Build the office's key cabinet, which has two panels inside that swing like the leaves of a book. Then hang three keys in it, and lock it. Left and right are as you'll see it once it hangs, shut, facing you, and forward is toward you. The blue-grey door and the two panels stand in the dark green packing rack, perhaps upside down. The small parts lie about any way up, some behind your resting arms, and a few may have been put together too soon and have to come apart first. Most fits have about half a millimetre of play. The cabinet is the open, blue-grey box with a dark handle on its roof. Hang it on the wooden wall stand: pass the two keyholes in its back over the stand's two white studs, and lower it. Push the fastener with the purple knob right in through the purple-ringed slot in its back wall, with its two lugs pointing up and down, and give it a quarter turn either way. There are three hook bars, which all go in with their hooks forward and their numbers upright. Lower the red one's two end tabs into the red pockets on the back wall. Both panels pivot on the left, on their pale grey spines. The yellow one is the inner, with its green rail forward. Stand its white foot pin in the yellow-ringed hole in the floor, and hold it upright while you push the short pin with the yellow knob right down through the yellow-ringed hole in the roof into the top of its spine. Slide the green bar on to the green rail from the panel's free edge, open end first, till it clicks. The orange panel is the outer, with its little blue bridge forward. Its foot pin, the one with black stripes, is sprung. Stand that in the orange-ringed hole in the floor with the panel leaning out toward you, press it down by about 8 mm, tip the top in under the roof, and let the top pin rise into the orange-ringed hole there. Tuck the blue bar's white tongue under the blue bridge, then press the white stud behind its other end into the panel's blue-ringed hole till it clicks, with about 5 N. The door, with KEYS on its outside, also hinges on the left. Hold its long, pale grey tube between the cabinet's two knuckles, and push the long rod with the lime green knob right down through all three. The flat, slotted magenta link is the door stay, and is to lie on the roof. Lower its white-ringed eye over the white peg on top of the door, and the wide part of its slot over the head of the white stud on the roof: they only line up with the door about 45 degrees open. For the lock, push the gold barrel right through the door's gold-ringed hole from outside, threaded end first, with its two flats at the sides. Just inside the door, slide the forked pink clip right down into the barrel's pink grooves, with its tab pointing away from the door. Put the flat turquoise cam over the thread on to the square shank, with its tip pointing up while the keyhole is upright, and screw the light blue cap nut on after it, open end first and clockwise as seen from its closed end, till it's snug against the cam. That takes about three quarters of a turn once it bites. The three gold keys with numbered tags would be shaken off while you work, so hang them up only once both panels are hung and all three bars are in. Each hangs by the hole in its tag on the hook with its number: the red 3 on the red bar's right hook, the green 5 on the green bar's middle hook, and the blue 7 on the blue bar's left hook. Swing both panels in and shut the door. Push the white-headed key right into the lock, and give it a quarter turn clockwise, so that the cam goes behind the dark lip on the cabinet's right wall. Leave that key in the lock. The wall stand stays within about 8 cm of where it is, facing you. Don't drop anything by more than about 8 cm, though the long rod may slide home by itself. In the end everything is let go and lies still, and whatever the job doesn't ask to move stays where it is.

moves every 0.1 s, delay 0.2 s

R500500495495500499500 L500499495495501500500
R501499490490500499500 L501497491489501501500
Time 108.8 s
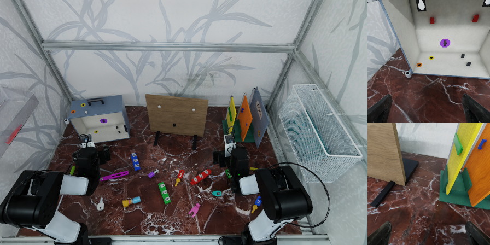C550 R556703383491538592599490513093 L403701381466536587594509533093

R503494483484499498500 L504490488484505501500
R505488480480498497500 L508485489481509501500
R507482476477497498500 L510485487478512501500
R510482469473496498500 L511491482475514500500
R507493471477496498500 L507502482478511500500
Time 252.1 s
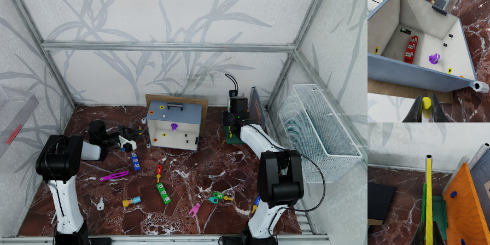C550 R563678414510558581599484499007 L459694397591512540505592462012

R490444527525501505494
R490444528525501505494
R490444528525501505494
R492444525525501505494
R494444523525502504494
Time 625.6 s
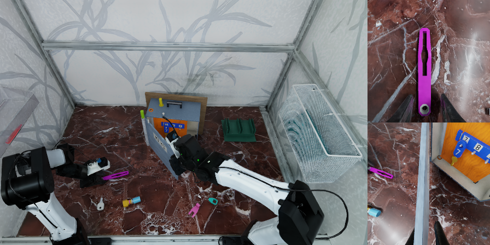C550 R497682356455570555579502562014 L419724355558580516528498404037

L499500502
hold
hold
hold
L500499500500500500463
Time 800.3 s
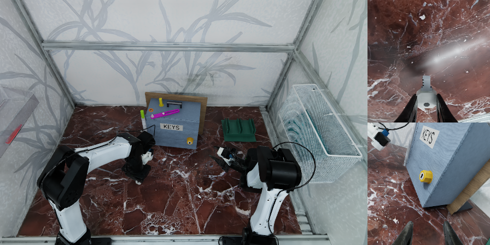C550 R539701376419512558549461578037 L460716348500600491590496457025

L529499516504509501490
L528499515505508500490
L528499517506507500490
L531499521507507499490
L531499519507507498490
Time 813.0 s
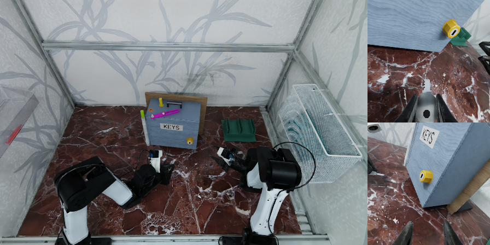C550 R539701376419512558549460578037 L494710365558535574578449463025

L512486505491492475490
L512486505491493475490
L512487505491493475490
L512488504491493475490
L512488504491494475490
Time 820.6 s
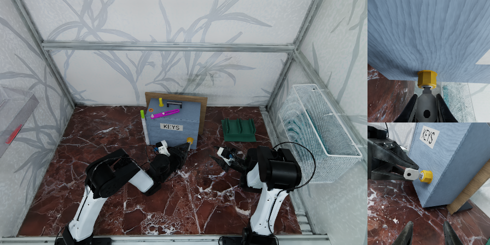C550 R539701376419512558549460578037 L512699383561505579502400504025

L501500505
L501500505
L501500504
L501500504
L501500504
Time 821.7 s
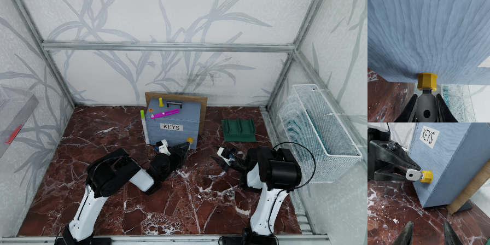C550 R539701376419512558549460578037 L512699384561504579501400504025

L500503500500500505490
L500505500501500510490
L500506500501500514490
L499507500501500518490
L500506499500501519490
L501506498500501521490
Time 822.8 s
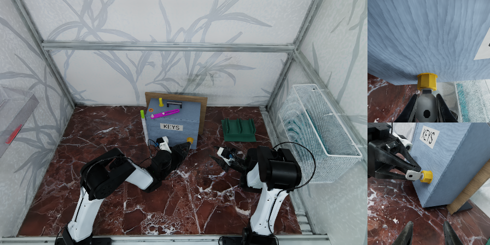C550 R539701376419512558549460578037 L512699384560514579527404497025

L500507499499501521490
L500507499499501520490
L500507499499501520490
L500506499499501520490
L500506498499501521490
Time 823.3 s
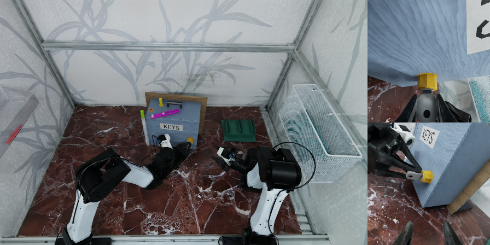C550 R539701376419512558549460578037 L512698384556523580544410495025

L500505498499501520490
L500504498499501519490
L500502499499501516490
L501499499500501513490
L501500499499501509490
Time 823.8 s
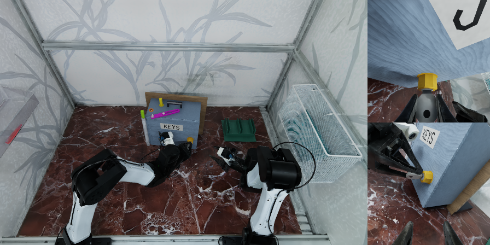C550 R539701376419512558549460578037 L512698384551531580560420493025

L501500499499501506490
L501500499499501504490
L501500499499501503490
L501499499499502503490
L500502498499502508490
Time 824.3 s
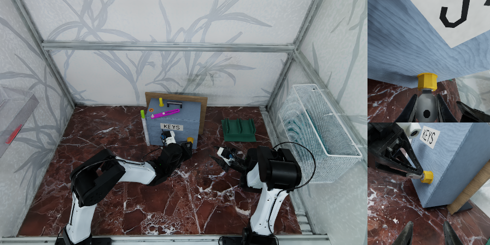C550 R539701376419512558549460578037 L512698384549534581564424493025

L498504496499502513490
L497505496499501517490
L497505495499501519490
L497505495499501520490
L496505495499502520490
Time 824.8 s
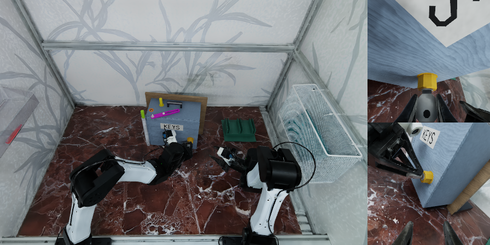C550 R539701376419512558549460578037 L513698384545538581572431492025

L496505495499502520490
L497505495499502519490
L497504495500502519490
L497504495500502519490
L497504495500501519490
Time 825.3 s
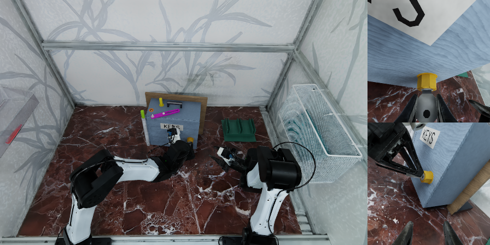C550 R539701376419512558549460578037 L513698384538544581584446490025

L497504495500501520490
L497504495501500520490
L497504495501500520490
L497504495502501520490
L497504495502501519490
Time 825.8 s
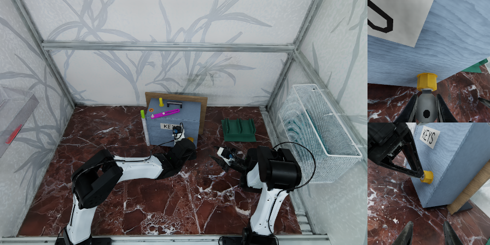C550 R539701376419512558549460578037 L513697384530550581592463489025

L497503495502501519490
L497503495501500520490
L498503495501500519490
L498502495501500518490
L500501495502501515490
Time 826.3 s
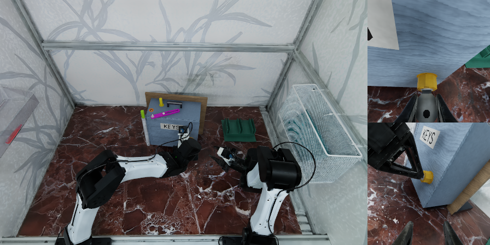C550 R539701376419512558549460578037 L513697384520553582597481488025

L502500495502501513490
L502500495501501509490
L501500496501501506490
L501501496500501504490
L502501496500501503490
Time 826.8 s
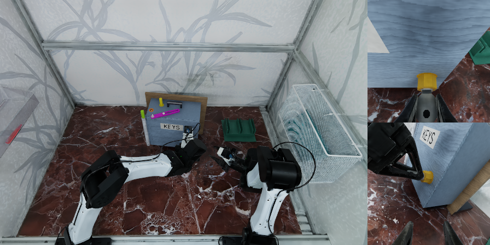C550 R539701376419512558549460578037 L513697384514553583599493487025

L502500495500501503490
L502500496
L501501496
L500501498
L500500498
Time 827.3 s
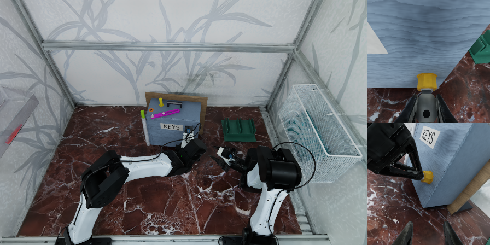C550 R539701376419512558549460578037 L513697384514554583599495487025

L500500498
L499501498
L500501498
L499501498
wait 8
L498502499500500504490
L497502499500500508490
L497502499501500511490
L496502500501499514490
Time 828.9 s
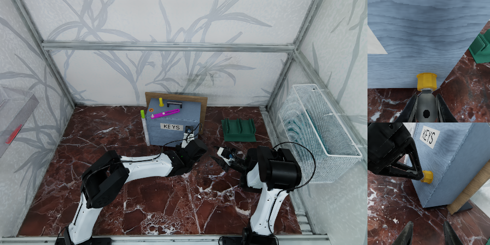C550 R539701376419512558549460578037 L513697383513553584599497487025

L496502500501499515490
L496503500501500515490
L497502500501500515490
L498502500501500514490
L499502500500500512490
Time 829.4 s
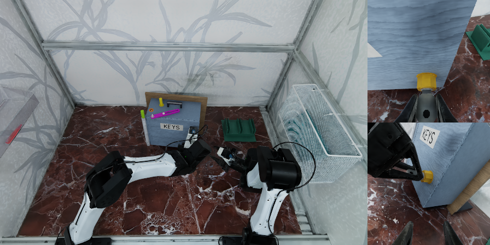C550 R539701376419512558549460578037 L514697383506553585599510487025

L500501500500500510490
L500501500500500508490
L500501500500500506490
L500500500500500500490
hold
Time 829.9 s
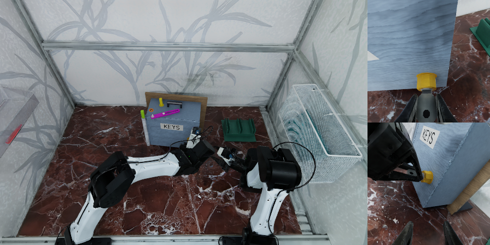C550 R539701376419512558549460578037 L514697383501553585598518488025

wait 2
L499500501500500499490
L498500503500500498490
L498500503500500496490
L498500502499500495490
L498500502499500496490
L498500502498500497490
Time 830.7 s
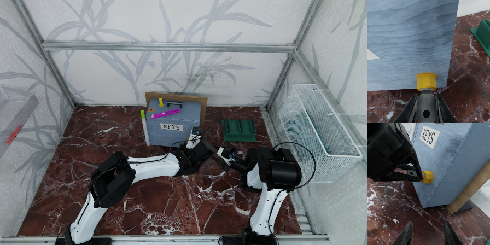C550 R539701376419512558549460578037 L514697383502552586598516488025

L498500502498500497490
L498500502498500497490
L498500502498500497490
L499500501498501497490
L500500500498501498490
L500500500498501498522
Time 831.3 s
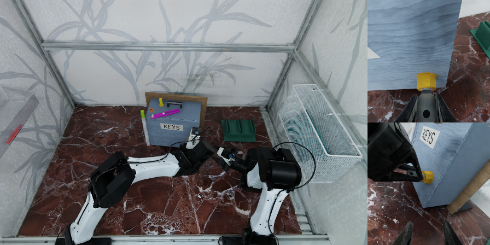C550 R539701376419512558549460578037 L514697383502552586598515489025

L500500500499501499522
L500500500499500499519
L499496502
L499493503502498499500
L500493504503498499500
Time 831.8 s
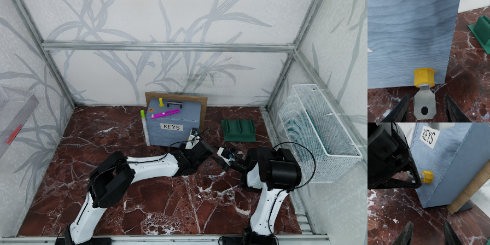C550 R539701376419512558549460578037 L514699382504555583598514486045

L500493504503498499500
L500493504503499499500
L500493503503499499500
L500493503503499499500
L500494503
L500495502
L500496501
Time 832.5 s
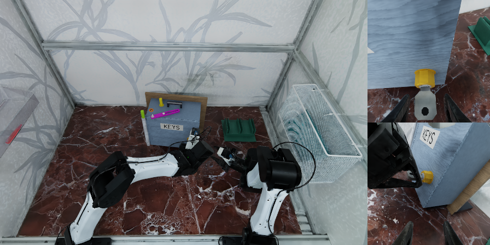C550 R539701376419512558549460578037 L514698383504554584598514487045

L500497501
L500498500
hold
hold
hold
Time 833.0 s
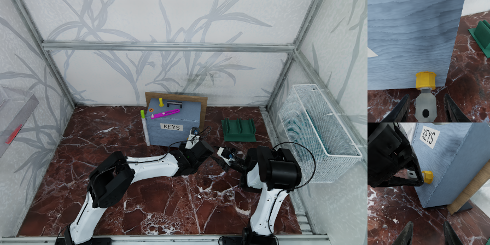C550 R539701376419512558549460578037 L514697383504553585598513487045

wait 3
L500498494
L499495488
L496492482498499501500
L492493478498498502500
L485497470493501507500
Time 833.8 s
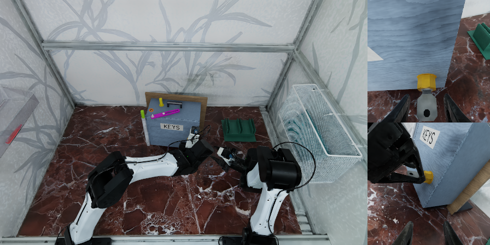C550 R539701376419512558549460577037 L514694383504552586599512488045

L478500464490503511500
L465503471486504513500
L457505479484505512500
L454509484481506511500
L465515489484505510500
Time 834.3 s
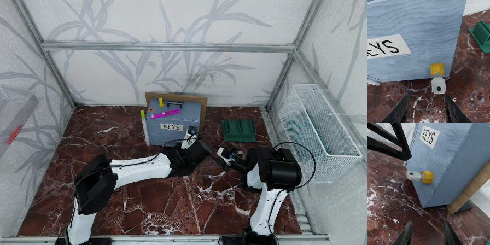C550 R539701376419512558549460577037 L506686374503557582597517485045

L466517489483506509500
L466518485482508508500
L459516483479508508500
L468512486484506506500
L470510485484507504500
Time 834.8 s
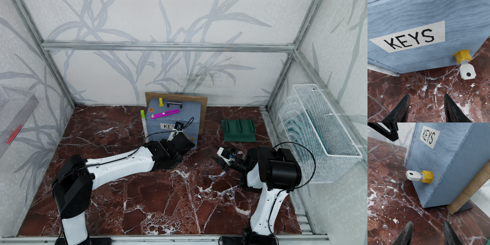C550 R539701376419512558549460577037 L490684374501569573595522479045

L468514481483508504500
L462515479480509504500
L470513484484507503500
L472511482485507502500
L471512478484507501500
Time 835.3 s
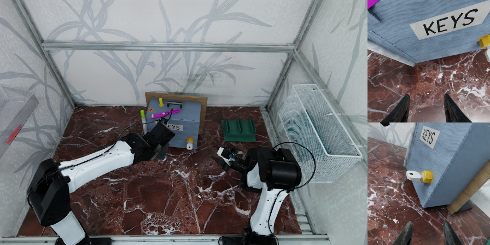C550 R539701376419512558549460577037 L475681373502577564594520474045

L464512476482507501500
L472511481485506500500
L474510480486506499500
L473512477485507499500
L466511475485506498500
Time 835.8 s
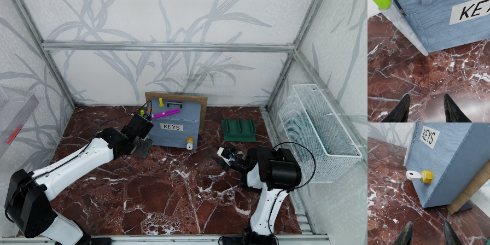C550 R539701376419512558549460577037 L462677370505582557594516469045

L475511479487505498500
L477509477488505497500
L476510476488505496500
L468509475488504495500
L477509479489504496500
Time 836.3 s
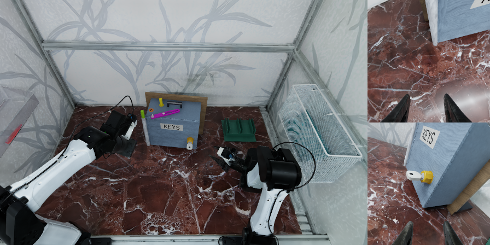C550 R539701376419512558549460577037 L449675366508586551594510467045

L481508478491504496500
L480509476491504495500
L472507473491502494500
L480507478492502495500
L483506479494502495500
